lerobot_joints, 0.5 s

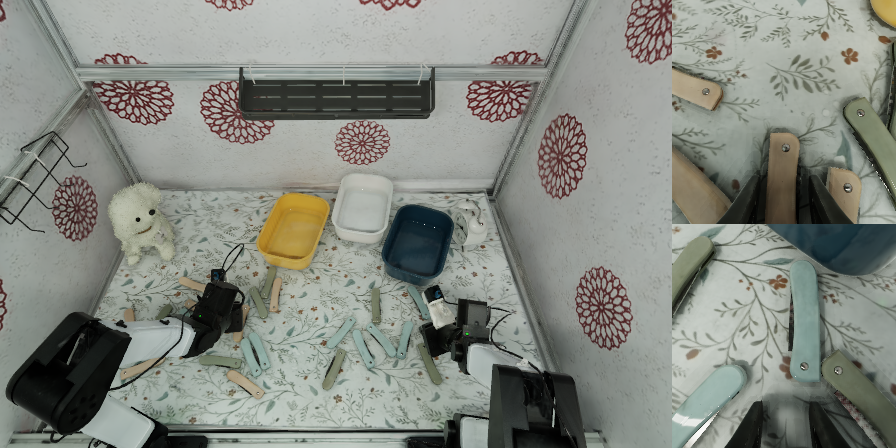R joints -9 75 18 -2 -20 -22, 272 -289 14, 58 24 -78, 35 -94 -3, 36. L joints -25 91 30 6 -20 -22, 320 216 14, 63 6 -77, 8 -100 -1, 34. Camera -130 -62 893, 64 0 -77, 0 -100 0
{"right_j1.pos": -9.3, "right_j2.pos": 75.2, "right_j3.pos": 17.8, "right_j4.pos": -1.9, "right_j5.pos": -19.7, "right_j6.pos": -22.4, "right_grip.pos": 38, "left_j1.pos": -25.1, "left_j2.pos": 90.7, "left_j3.pos": 29.6, "left_j4.pos": 5.6, "left_j5.pos": -19.9, "left_j6.pos": -22.3, "left_grip.pos": 35}

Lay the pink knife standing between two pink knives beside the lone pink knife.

{"right_j1.pos": -8.8, "right_j2.pos": 76.3, "right_j3.pos": 17.5, "right_j4.pos": 0.8, "right_j5.pos": -16.9, "right_j6.pos": -20.3, "right_grip.pos": 39, "left_j1.pos": -24.4, "left_j2.pos": 91.2, "left_j3.pos": 29.8, "left_j4.pos": 6.1, "left_j5.pos": -19.6, "left_j6.pos": -21.7, "left_grip.pos": 36}
